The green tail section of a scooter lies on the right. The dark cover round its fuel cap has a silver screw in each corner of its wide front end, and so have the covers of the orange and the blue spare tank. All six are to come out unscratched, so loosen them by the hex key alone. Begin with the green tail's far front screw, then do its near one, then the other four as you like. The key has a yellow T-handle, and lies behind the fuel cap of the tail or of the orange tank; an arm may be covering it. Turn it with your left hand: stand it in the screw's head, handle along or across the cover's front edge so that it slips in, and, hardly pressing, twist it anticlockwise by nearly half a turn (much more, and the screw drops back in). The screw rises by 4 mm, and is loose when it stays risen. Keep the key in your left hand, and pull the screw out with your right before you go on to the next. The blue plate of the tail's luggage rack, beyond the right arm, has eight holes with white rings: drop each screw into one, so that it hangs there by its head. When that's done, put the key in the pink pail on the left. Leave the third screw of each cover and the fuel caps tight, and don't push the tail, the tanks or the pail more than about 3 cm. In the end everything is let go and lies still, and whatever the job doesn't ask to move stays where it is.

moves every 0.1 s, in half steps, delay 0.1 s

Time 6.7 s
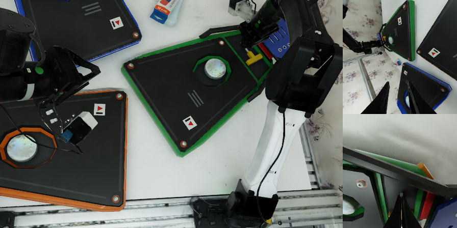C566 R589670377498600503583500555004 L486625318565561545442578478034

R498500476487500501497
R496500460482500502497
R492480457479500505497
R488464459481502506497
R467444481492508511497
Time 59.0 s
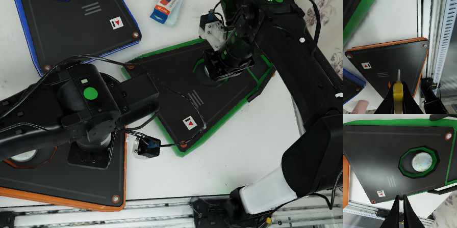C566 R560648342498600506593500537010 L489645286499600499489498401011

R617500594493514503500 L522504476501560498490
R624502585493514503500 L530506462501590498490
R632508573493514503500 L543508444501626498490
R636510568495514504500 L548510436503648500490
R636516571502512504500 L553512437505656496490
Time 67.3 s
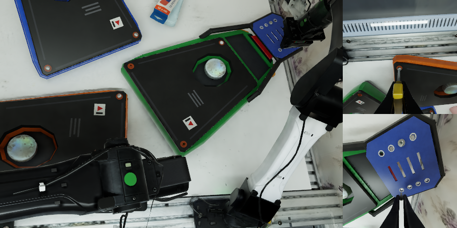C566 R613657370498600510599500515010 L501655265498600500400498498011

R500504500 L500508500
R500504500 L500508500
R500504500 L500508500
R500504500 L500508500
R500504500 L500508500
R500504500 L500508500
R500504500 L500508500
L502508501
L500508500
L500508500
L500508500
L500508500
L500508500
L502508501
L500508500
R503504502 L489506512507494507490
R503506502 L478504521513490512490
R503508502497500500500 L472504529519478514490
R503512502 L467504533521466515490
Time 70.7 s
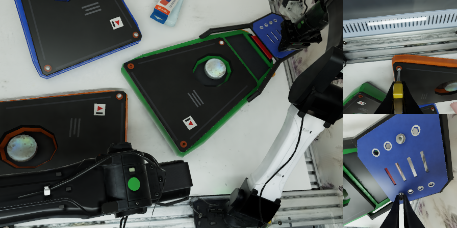C566 R614660370498600506599502515010 L501656265496600503400496500011

L501502498494494498490
L501502498494496498490
L501502498494496498490
L500502500496484499490
L500502500496472499490
L498502499496440499490
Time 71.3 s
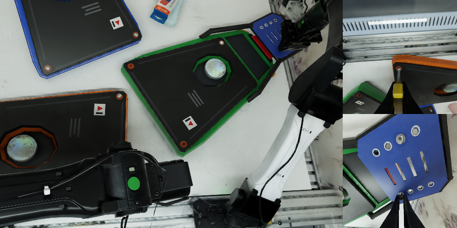C566 R614660370498600506599502515010 L501656265496600502400496495011

L498500499497414500490
L498500499498382499490
L498500499498360499490
R500500500502500501509 L498498499500344500490
R500500500502500501509 L499498502500336500490
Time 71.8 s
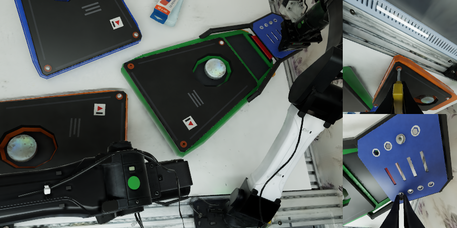C566 R614660370498600506599502515011 L501656265496600501418497443011

R497500493499500502506 L499496502500332500490
R495500486496500502500 L499496502501330498490
R490496476490500503500 L499496502501330498490
R486490468486500505500 L500494503501330498490
R488474486495498504500 L499496502502334501490
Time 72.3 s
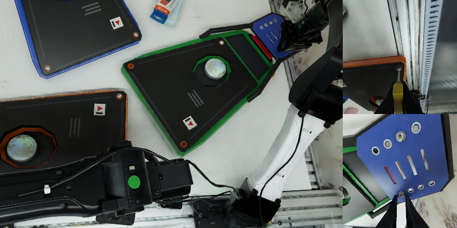C566 R613660369497600504599502515018 L501655264497600500501500400011

R492460511506498499500 L494498501502338501490
R469456537517492497510 L490498500502364504490
R443464545520488497510 L484498498500388507490
R388482532513480499506 L480488498499430509490
R343484522510472503500 L475480497496464512490
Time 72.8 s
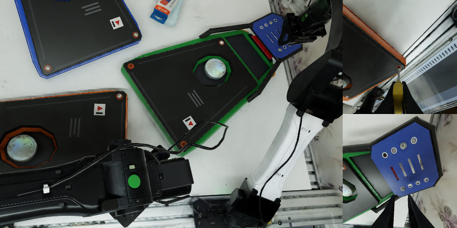C566 R608655373498600508598500519027 L501655264498600499577501436011

R315480500509468504500 L474468496496488512490
R313466493512468504500 L474456496497500510490
R319464478515470503500 L482446502499502504490
R323470471514470505500 L495444511502502497490
R328478455513470507500 L482448532505502489490
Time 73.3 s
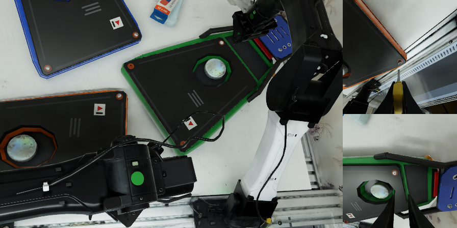C566 R571656368495600505591502542027 L500650262494600496580502440011

R331480447513470507500 L460456548507500487490
R336482431513470507500 L411464572507498490490
R339478423511470508500 L374466582507500493490
R347478412511468508500 L353474591507502493490
R354480402511468508500 L349480593509506494490
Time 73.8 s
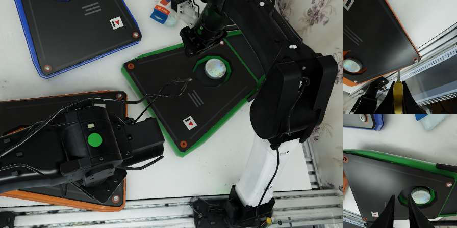C566 R538656353493600505578502563027 L483646275497600494584499445011

R364484387510468510500 L349486593509510494490
R373484379510468510500 L352488593511514495490
R386486368510466510500 L362490585510516497490
R395486362510466510500 L373490576510518497490
R409488353509466509500 L406490555510520500490
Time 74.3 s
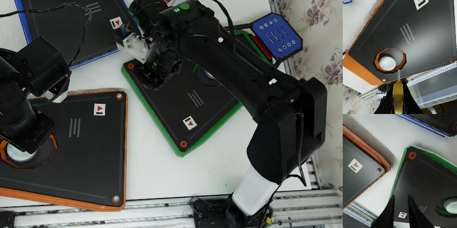C566 R513656327490599504558502581027 L453646293501600494587496451011

R421488349509466509500 L431490537509520501490
R440490343509464509500 L462488519510520503490
R453490340509464509500 L477488511510516503490
R464492338509464511500 L484488508510510503490
R468490339511464515500 L487488508510506503490
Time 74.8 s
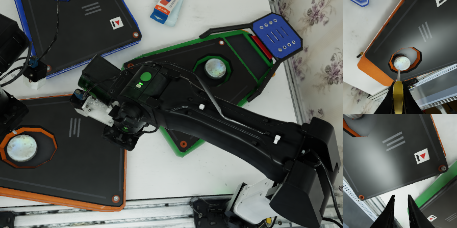C566 R501656296488599502534502594027 L446647297502600494583495445011

R479500354508466516500 L487488508510504503490
R483508369507470517500 L487488508510502503490
R494522412505482514500 L488488506509502501490
R502532440503490510500 L491492506506500502490
R507534473502498504500 L495496504
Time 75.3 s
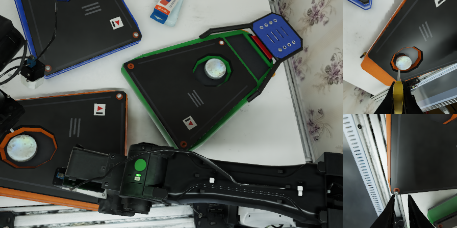C566 R499660268484599501510501599027 L445645297501600497582497443011

R511532488502500501500 L498500503
R506520495
R504514495
R500506497
R498504496
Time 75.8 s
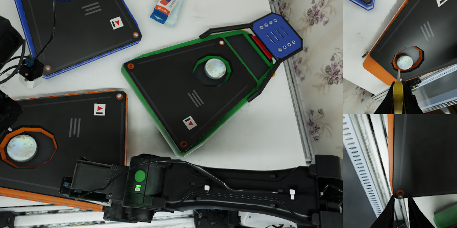C566 R502666266486599500511501599027 L444645297500600498582498443011

R501504496
R502504497503500502500
R502502497
R501500496
R501500496
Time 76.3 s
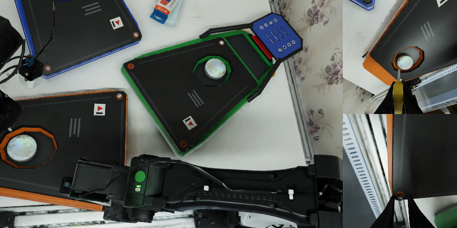C566 R502666266486599501511501599027 L444645297500600498582498443011

R499500494
hold
hold
R499494502
R499494502
